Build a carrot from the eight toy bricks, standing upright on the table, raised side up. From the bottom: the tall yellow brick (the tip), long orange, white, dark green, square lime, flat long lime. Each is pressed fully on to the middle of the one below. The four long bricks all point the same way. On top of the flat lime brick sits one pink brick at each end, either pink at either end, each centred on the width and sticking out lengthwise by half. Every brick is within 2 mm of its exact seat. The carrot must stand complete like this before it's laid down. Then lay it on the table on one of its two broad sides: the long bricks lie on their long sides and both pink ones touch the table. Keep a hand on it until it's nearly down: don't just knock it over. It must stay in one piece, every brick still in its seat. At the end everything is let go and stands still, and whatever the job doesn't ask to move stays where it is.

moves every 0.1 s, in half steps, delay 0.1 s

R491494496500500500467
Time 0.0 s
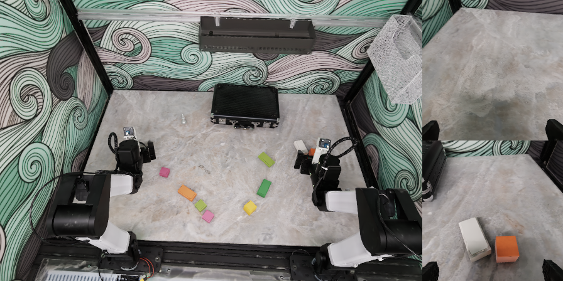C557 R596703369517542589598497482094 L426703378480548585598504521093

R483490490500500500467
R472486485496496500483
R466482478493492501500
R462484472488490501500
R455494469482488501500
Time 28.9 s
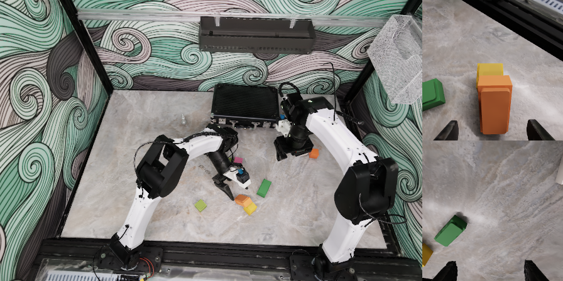C557 R566690356500600498597501526060 L525708329549562439423498436059

hold
hold
hold
hold
hold
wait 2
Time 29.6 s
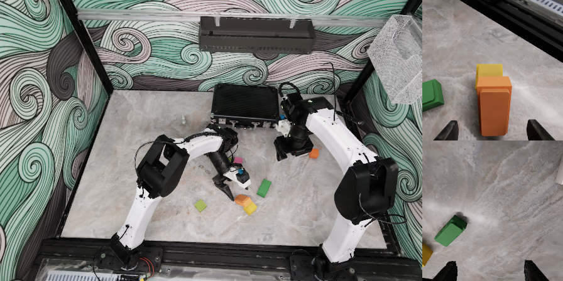C557 R566690356500600498597501526060 L524708329549561438423497436059

hold
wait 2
L505508494503500499500
L509514489
L508514488
L509516489
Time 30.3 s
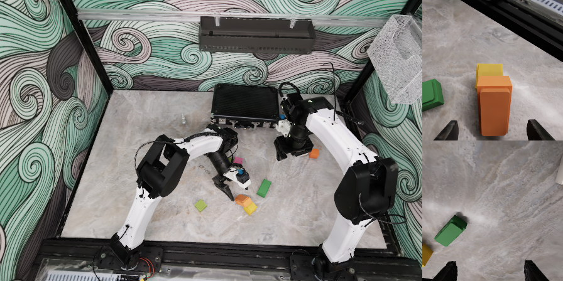C557 R566690356500600498597501526060 L524709329549561438423497436059

L513516486504498500500
L514516484
L514514484505498498500
L514510489506498496500
L516508489506496496500
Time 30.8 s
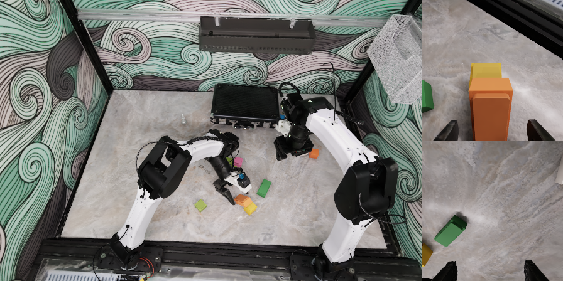C557 R566690356500600498597501526060 L525713326549562438424496436059

L515502491507498494500
L513494495507498494500
L512488499507498494500
L509484500507498494500
L507484499504500495500
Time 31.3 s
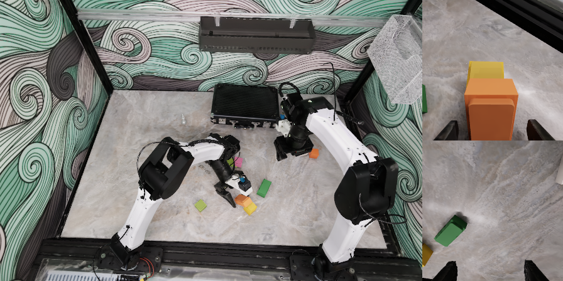C557 R566690356500600498597501526060 L526715326549562439424497435059

L508484497504500495500
L508482497504500495500
L505484498
L503490499
hold
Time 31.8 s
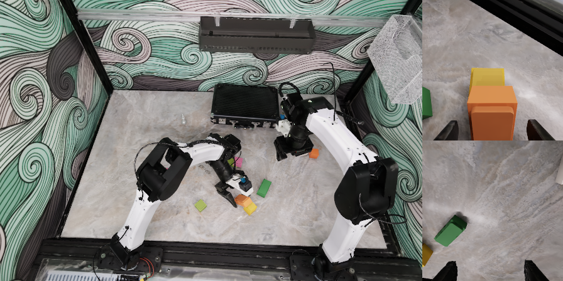C557 R566690356500600498597501526060 L527713326551563441424500435059

hold
hold
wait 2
L500502500500500500466
L500502500500500500466
L500502500500500500483
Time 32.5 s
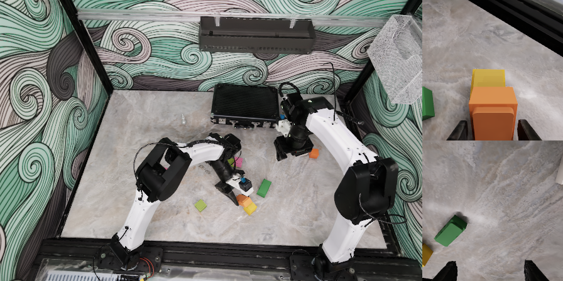C557 R566690356500600498597501526060 L527713325551562441424500435031

L500502500500500500495
L500502500500500500495
L500502500500500500495
L500478500500500500505
L500454500
L503448499508500508500
L507446499516500514500
L510454498531502525500
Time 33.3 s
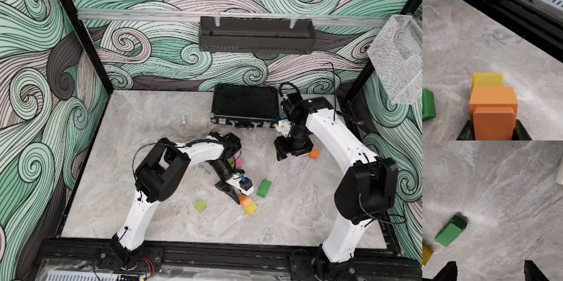C557 R566690356500600498597501526060 L528709325550564442424500435031

L507470494539502535500
L505482498547500543500
L500488504550498546500
L497490512552496545500
L495488515554494546500
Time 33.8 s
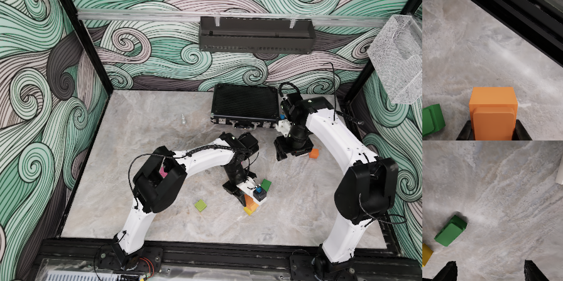C557 R566690356500600498597501526060 L532705321533584457421499438031

L495488517554494546500
L494484519557494545500
L493490521551494542500
L487500520547492543500
L483510523539492539500
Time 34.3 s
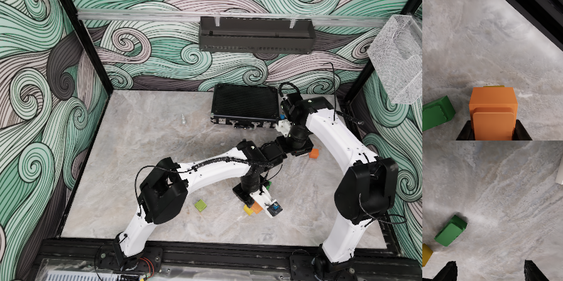C557 R566690356500600498597501526060 L535701319514598484421501439031

L481520522534492537500
L481524522526494529500
L486520522519496522500
L488514521515496515500
L494510519510498511500
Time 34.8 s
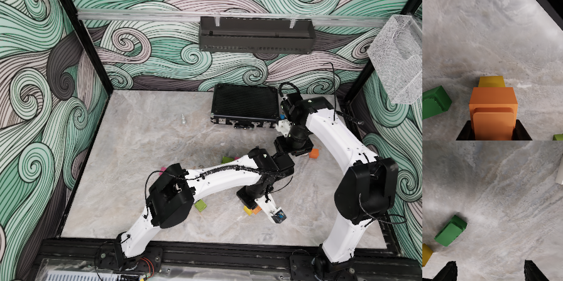C557 R566690356500600498597501526060 L533703320502600495422498437031

L495510517509498509500
L495510515509498509500
L495510515508498508500
L497508512506500505500
L497506507505500504500
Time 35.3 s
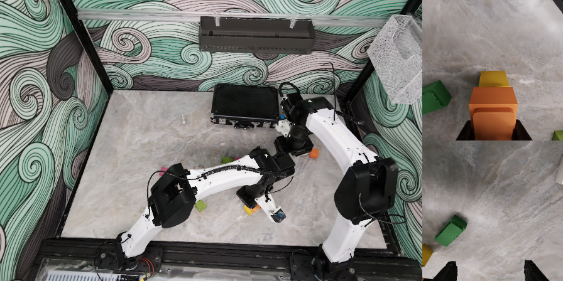C557 R566690356500600498597501526060 L533704322499600498423498436031

L498500504
hold
hold
hold
hold
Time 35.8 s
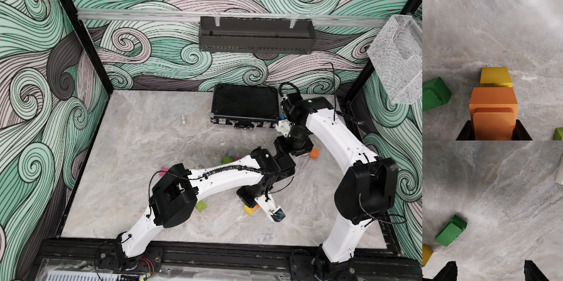C557 R566690356500600498597501526060 L533704322498600500423498436031

L502502495
L503506493498498499500
L504508491500496500500
L504510491
L503512493498494499500
L502514495
L502516496
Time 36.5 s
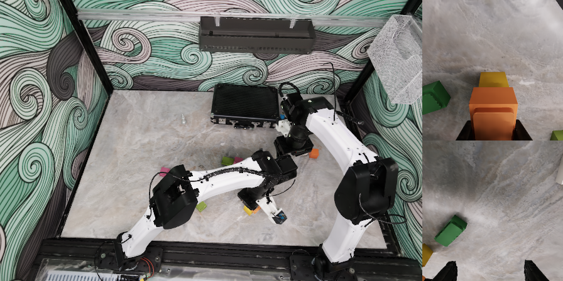C557 R566690356500600498597501526060 L533704321498600500424498435031

L502516496
L502516496
L502516496
L501516498
L501516498
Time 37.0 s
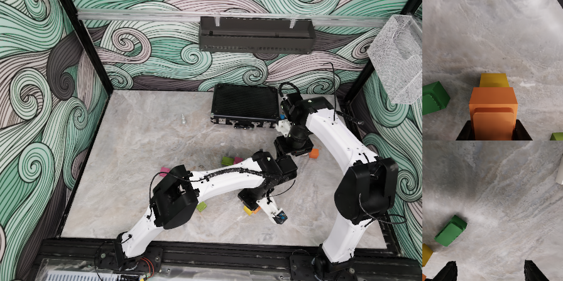C557 R566690356500600498597501526060 L533705320497600500425498434031

L501512498
L503510499
L501510498
L501506498
L501504498
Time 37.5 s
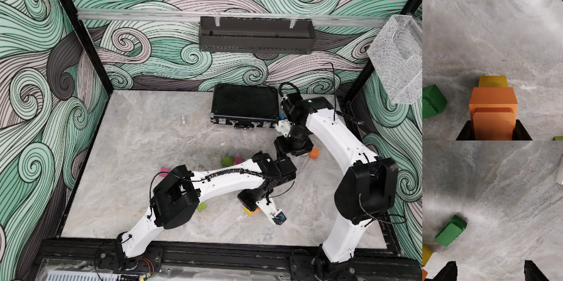C557 R566690356500600498597501526060 L533707320497600500425498434031

hold
hold
L501502498
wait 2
L501504498
L501506498
L497514497499498502500
L495522498498498504500
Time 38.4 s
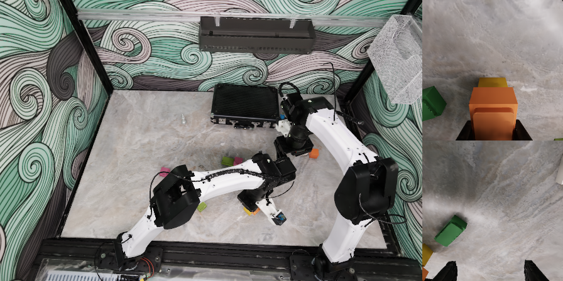C557 R566690356500600498597501526060 L533707320498600499425498434031

L487542494495500511500
L480558491495500515500
L476566489495500517500
L477564492495500517500
L477556492495500517500
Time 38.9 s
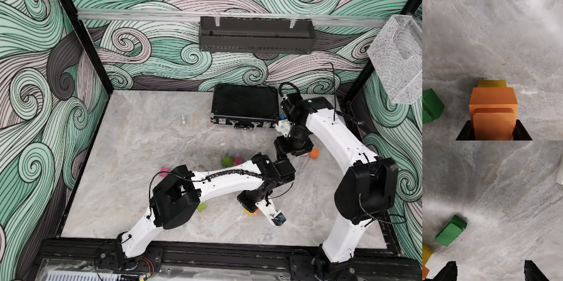C557 R566690356500600498597501526060 L533708320498600499425498434031

L477556492495500517500
L477556492495500517500
L490528498498500510500
L501500503502500501500
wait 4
L501502503502500501530
L501500503502500501530
L499500502502500501517
hold
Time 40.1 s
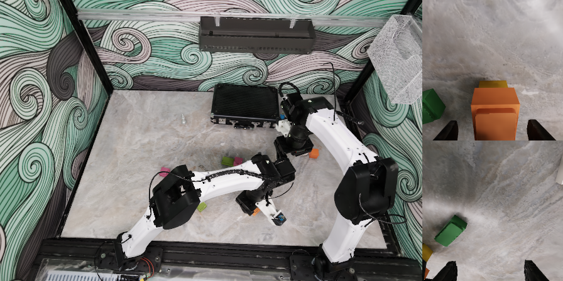C557 R566690356500600498597501526060 L533708320498600499425498433060

L499486502
L499472502
L499450502
L499432502
L475432513501496503500
L445444521500492504500
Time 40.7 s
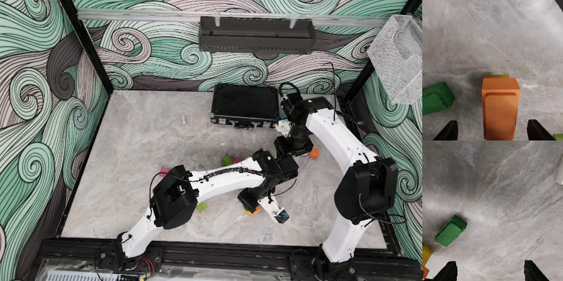C557 R566690356500600498597501526060 L535701321500600500425500433060

R486494492500504500500 L400462543498482505500
R473490486500508500500 L370460567499472502500
R446492474500520500500 L357456585503464497500
R422494463500530500500 L369460588507464490500
R400500449500544500500 L378472583509468491500
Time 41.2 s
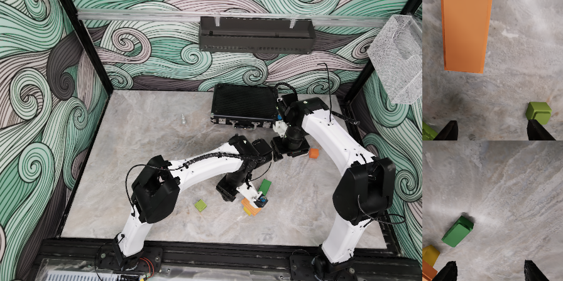C557 R558690354500600498598500521060 L511699331494600495441493420060

R393508441500556500500 L378482582509470491500
R390516438499564502500 L378488583510472491500
R388518442501570503500 L375490584510472493500
R385522443501572503500 L375488584510472493500
R383530444502574501500 L375490584511472494500
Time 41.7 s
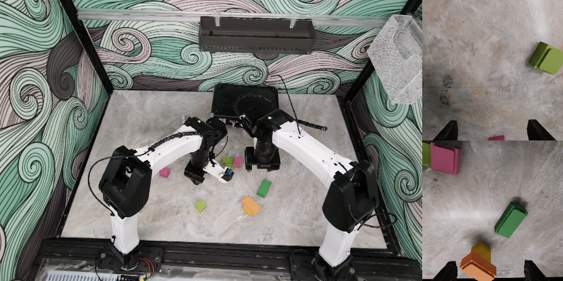C557 R535692342500600499600500491060 L484702347496600494464493407060

R378540444500576500500 L384490573511476496500
R377544447500576500500 L396490566511480496500
R371542449502578501500 L419486554511488496500
R370542449501580503500 L432488544510492498500
R380544451501576503500 L453488532507498499500
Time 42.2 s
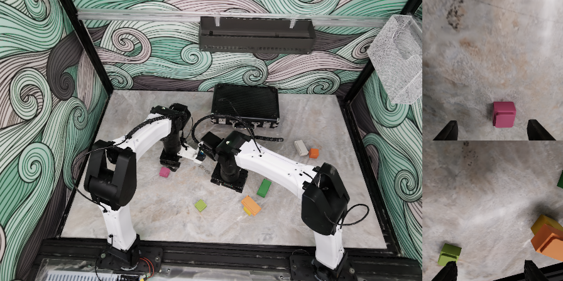C557 R508701330500600499589499454060 L464703359499600495482495402060

R393546455502570501500 L470488524506502501500
R419546466500558500500 L484488517506504501500
R439544475500546500500 L490488513506504501500
R467534485501530498500 L490488513
R484526493501520498500 L491488511
